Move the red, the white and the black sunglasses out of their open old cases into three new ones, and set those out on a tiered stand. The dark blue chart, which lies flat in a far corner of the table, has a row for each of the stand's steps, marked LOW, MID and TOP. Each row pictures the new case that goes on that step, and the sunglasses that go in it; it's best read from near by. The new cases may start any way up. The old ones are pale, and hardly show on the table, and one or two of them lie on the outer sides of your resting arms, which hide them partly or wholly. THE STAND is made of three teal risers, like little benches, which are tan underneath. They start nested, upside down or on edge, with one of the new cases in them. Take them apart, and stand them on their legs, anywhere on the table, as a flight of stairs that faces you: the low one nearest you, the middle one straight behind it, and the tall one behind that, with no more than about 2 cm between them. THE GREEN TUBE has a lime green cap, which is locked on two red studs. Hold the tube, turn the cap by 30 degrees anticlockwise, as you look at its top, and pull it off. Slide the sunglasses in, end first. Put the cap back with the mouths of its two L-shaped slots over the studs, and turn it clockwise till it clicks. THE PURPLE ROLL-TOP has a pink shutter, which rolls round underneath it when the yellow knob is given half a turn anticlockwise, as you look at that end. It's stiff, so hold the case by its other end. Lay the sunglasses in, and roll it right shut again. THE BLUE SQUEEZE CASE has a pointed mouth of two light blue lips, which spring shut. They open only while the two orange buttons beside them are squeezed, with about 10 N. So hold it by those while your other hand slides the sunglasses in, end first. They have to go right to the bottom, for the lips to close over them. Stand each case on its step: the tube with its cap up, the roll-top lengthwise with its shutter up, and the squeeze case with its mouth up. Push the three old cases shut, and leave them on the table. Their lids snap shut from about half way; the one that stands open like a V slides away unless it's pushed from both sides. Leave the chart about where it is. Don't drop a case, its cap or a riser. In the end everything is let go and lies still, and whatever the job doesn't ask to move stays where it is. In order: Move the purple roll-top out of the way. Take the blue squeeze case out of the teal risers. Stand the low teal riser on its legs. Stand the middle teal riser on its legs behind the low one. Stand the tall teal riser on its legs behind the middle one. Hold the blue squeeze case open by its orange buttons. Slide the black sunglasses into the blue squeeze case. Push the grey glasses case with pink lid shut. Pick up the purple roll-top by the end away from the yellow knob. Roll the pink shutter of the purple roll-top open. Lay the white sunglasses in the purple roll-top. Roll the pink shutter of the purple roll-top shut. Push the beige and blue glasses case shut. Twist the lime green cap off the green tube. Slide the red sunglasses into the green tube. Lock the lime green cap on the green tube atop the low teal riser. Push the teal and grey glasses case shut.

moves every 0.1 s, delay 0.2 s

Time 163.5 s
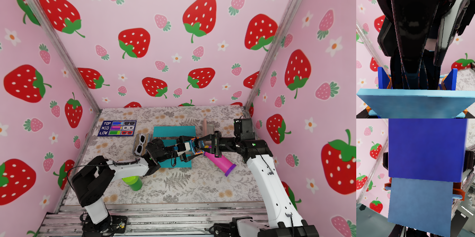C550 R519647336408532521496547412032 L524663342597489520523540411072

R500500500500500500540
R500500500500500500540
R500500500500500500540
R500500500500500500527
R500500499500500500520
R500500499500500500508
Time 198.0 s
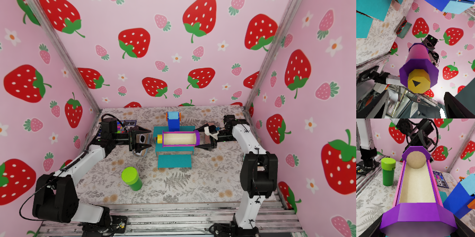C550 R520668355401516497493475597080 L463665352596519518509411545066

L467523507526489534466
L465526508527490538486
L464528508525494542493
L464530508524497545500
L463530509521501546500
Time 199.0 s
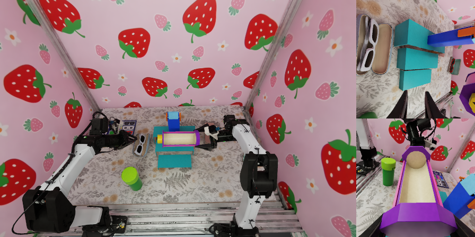C550 R520668355401516497493475597080 L440682360551572547581441502023

L477551512504513539500
L483551514504512532500
L489548509502509523500
L493549503499507516500
L495535498499504511500
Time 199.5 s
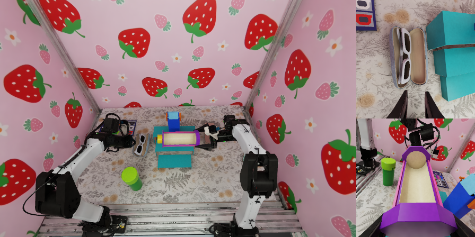C550 R520668355401516497493475597080 L435701365528586543596475488023

L496520498500503508500
L497509498502502506500
L498506498501502505500
L498507496500501504500
L498508495500501504500
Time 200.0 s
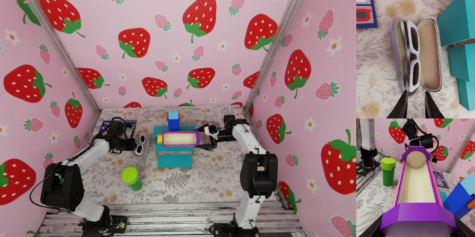C550 R520668355401516497493475597080 L434706366525587542597479486023

L499507495499501503500
L499504496
hold
hold
hold
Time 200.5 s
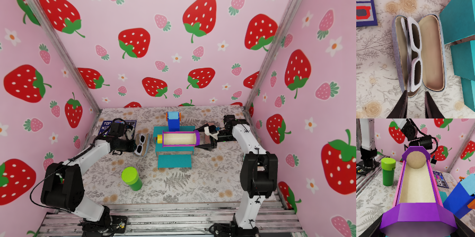C550 R520668355401516497493475597080 L433708364522588541597482485023

hold
L502503506502498498500
L504506512503497496500
L505511517503496495500
L506516520502496495500
L507519515500497496500
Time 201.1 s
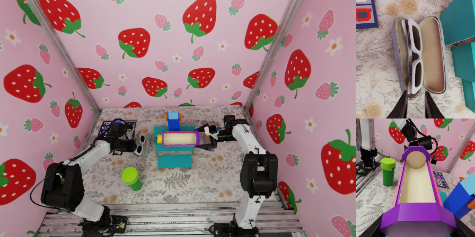C550 R520668355401516497493475597080 L434709367522587544597482486023

L507517510500497496500
L507515506500498497500
L506513505501498497500
L505513504500498497500
L504512503
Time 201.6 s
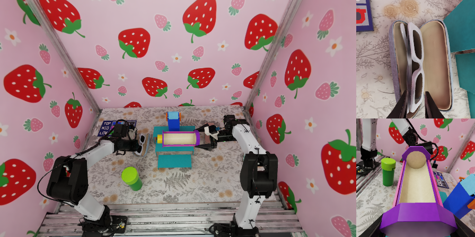C550 R520668355401516497493475597080 L435714370523586545597481487023

L504512502
L504512501498499498500
L504513499498499498500
L503511500
L503508500
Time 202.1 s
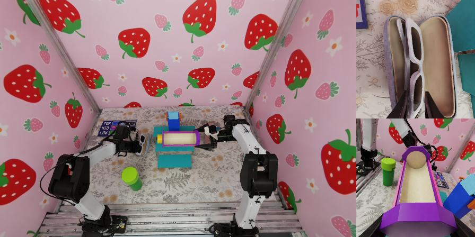C550 R520668355401516497493475597080 L436718370523586545597480487023

L502505501
L502504501
L502505501
L502505501
L502504500
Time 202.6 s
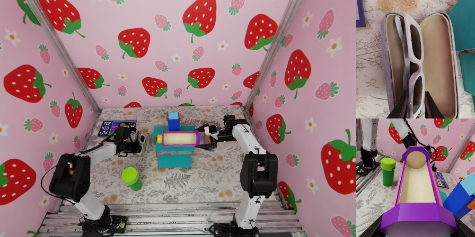C550 R520668355401516497493475597080 L436719370523586545597480487023

L502502500
hold
hold
hold
L501501499499500500477
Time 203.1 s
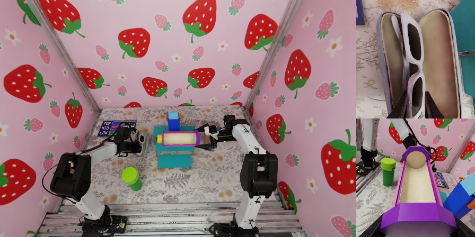C550 R520668355401516497493475597080 L436720370524586545597479489023

L500500499499500500477
L500500499499501500493
L499501499499500501495
L499501499499500501495
L499501499499500501495
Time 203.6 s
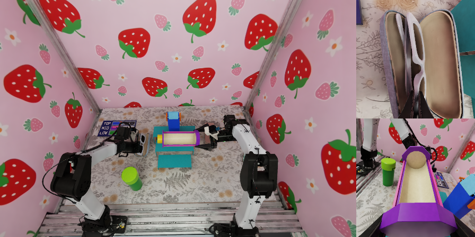C550 R520668355401516497493475597080 L437719370525586545597478489007

hold
hold
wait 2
R495500500500499497490 L499497498
R490500500500498493490 L498493497498500501495
R478508500501496487490 L498490496
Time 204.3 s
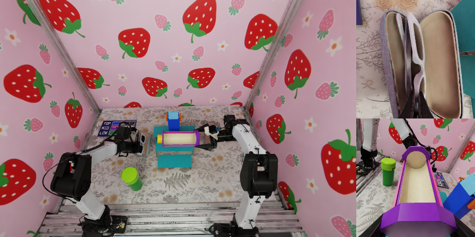C550 R520668355401516497494476597080 L437719370525586544597478489006

R468517500503494481490 L499486497
R459528501505492477490 L498475497500500501495
R456537503507491475490 L498464497500500501495
R465538505506493479490 L498448499
R475539507504496484490 L499437500503500500495
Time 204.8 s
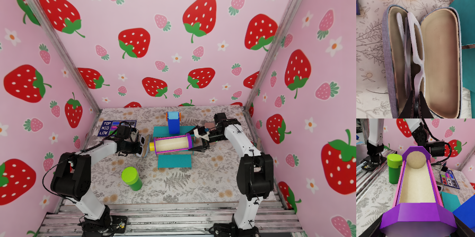C550 R507672350406530486479477595080 L436718367523590537597479490006

R489534511501500489490 L501430495505506502495
R497528513501501491490 L503429488505511504495
R500523513500502493490 L506425476507521507495
R501521511500502494490 L509421468508528509495
R500519511500502495490 L512420463510534510495
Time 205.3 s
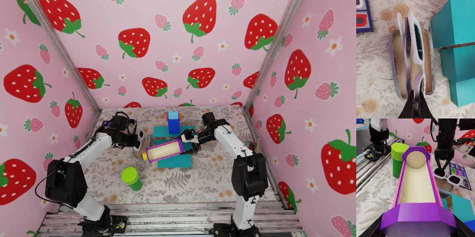C550 R501677349410540483472476593080 L439693365525590537596483478006

R500518510500501495490 L514422461511536511495
R500517509499501496490 L515431459511537511495
R500511506500501497490 L515438458510537511495
R500502504 L516444458512538512495
R500496502 L518446459513539512495
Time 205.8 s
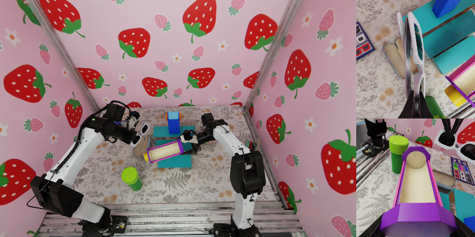C550 R501683351412543483472479594080 L445668355528589535581497442006

R499495500 L521455463514538511495
R499495499 L521463468515535510495
R499495499 L519482475513529509495
R500495499 L517494480512525508495
R500495499 L517506488512519505495
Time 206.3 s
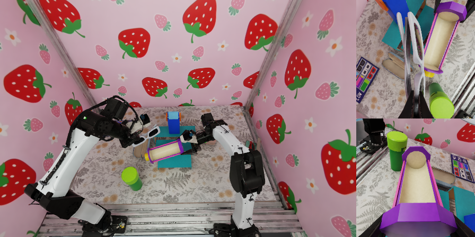C550 R501683352412544484472478594080 L457653342533589532545515412006

R500495499 L517515494513515502495
R500495499 L516522499512511500496
R500496499 L515523505511508498496
R500496499 L516517509510504496496
R500496499 L517510511509501495496
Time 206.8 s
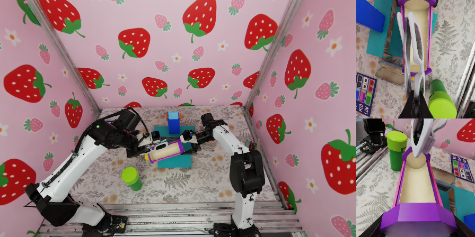C550 R501683352412544484472478594080 L462666336531592526524519405006

R499496499 L521500512509501495496
R499497499 L525494513508500495496
L519493512507499495496
L513492511505498495496
L506488510506498495496
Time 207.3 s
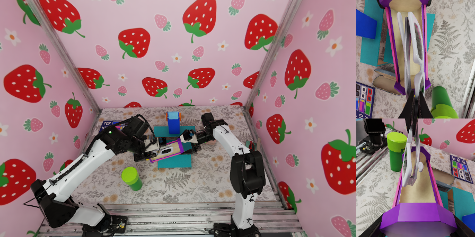C550 R501682351412544484472477593080 L469673337531591526519521404006

L504487509506498495496
L504486509506498495496
L504486509506498495496
L504487507505498495496
L503489505504499496496
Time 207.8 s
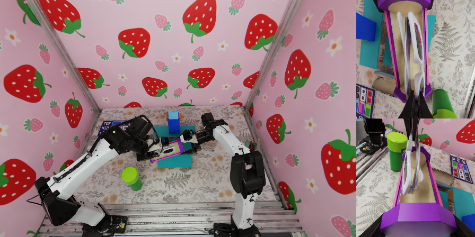C550 R501682351412544484472477593080 L470672339532590529520523405006

L501492502503499497496
L500494500
L499495499
L499498499
hold
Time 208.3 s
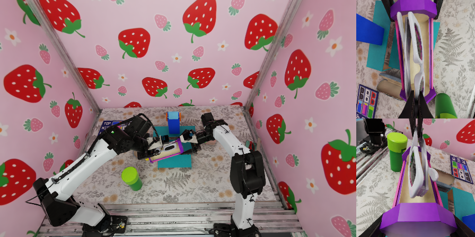C550 R501682351412544484472477593080 L471669340535588532522526406006

L499503499
L499502499
L499502499
L499503499
L499502499
L499502499
L500502499
L500502499
L500502499
L499502500
L499502500
L499502499
L497507499498499506496
L494511499497497512496
L496512501496496513496
L502511502496497513496
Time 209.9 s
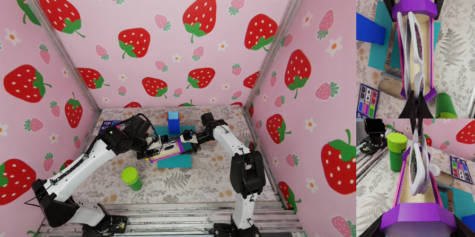C550 R500682351411544484472477593080 L470670339530590532522526406006

L507507504498498508496
L510503504499499505496
L513503507502501496496
L515504511505503488496
L513509511505504485496
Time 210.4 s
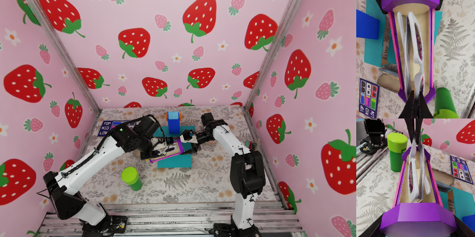C550 R500682351411544484472477593080 L472672340523592530521526406006

L511507509506505483496
L510505511507506482496
L511505511508506483496
L511503510507506487496
L511501509505505490496
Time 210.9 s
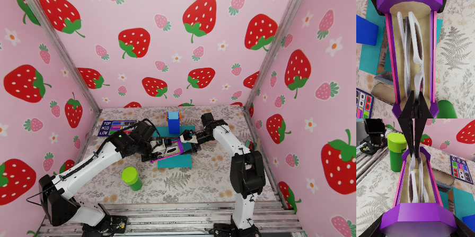C550 R500682351411544484472477593080 L473681341536587533523526406006

L509499507504504492496
L505501505503503493496
L502502502502503495496
L502502502502503495496
L502501502502503496496
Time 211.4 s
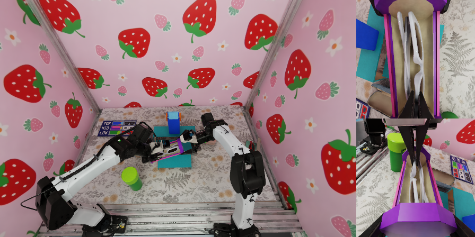C550 R500682351411544484472477593080 L473685343542584534523526406006

L502502502502503496496
L502501501501503497496
L502500501501502497496
L502499500501502498496
hold
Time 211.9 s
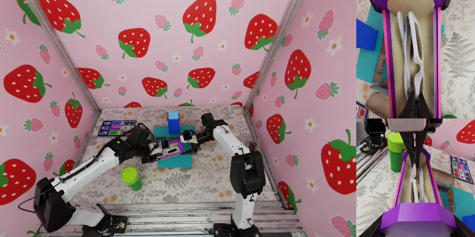C550 R501682351411544484472477593080 L473685343544583535523527407006

hold
hold
hold
hold
hold
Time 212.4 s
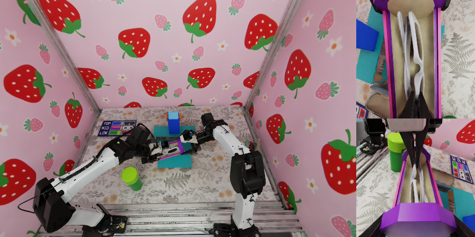C550 R501682351411544484472477593080 L473685343545582535523527406006

hold
hold
hold
hold
L500500501500500500514
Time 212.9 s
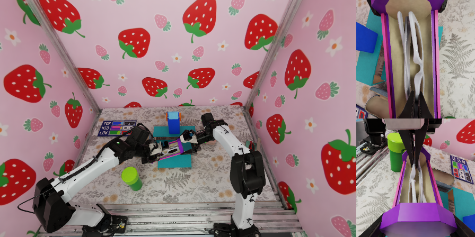C550 R501682351411544484472477593080 L474685343546582534522527406006

L500500501500500500514
L500500501500500500511
hold
hold
hold
hold
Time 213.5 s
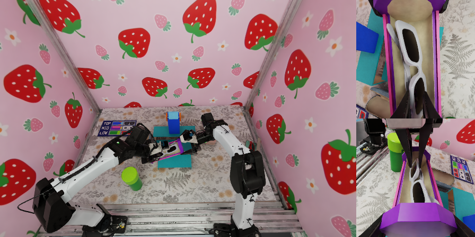C550 R501682351411544484472477593080 L474685343546582534522527406018

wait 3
L496495496499500501500
L493489492498500502500
L491483490
L491476490
L491474490
L490475489
R505500490500500499490 L491472490499499499500
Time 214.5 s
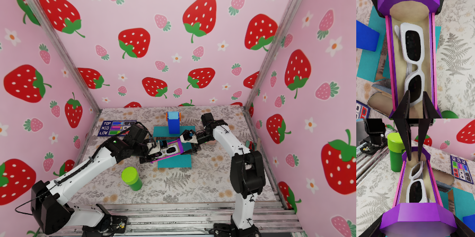C550 R501682351411544484472477593080 L472680341546582534522527406018

R510500480499499498490 L493468491499499498500
R516498468497499497490 L498470496496496492500
R519494462497500497490 L503476499493493487500
R523487455495500496490 L509481507488487479500
R527483453493501495490 L515481513484484472500
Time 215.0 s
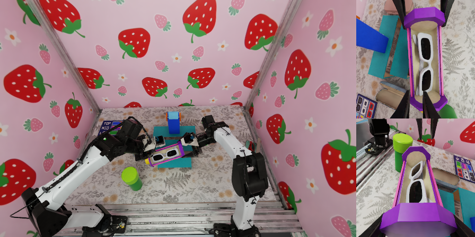C550 R503682344412544482470480593080 L471669340550579535525525407018

R531476455492503495490 L518477519482482466500
R534472455491504495490 L518477522480482463500
R533469466491505498490 L516480522477484463540
R530468477492506500490 L514482521475486462540
R526470495494507504490 L511482519473489462540
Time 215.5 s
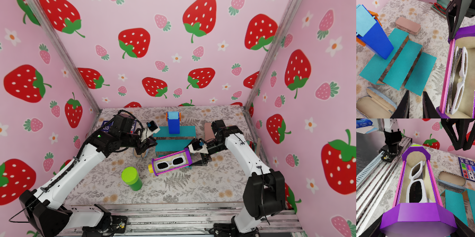C550 R513669329412544483474484595080 L473662347569563535550494413037

R522467507498508508490 L508482517472492462529
R517469518500508512490 L504481514471495463519
R513474525501508514490 L500480511470498464506
R507487533501507514490 L495482506469502465500
R503497540501506512490 L490484502468505467500
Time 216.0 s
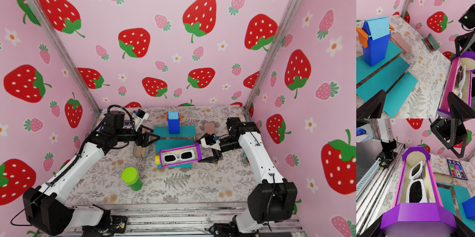C550 R521657335407536494487481597080 L472655354589534531546441433085

R498505540502505510490 L486490495467509470500
R495509538503505508490 L483493490467512472500
R492511530502504506490 L483502486470514477500
R490515525500503505490 L484509484473514482500
R487518517498501504490 L491516486479512488500
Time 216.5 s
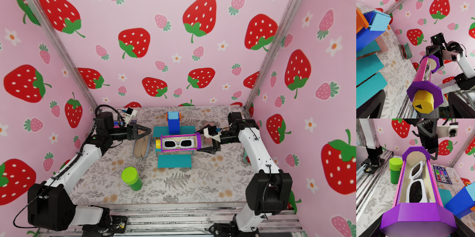C550 R520659347404527501495476597080 L464654353598509517515409461085

R487520513497500504490 L496520488485510492500
R491516509497500503490 L503523491489508496500
R496510508498500502490 L506526494491505498500
R499506506 L505518498494503499500
R500506504 L504512499496502499500
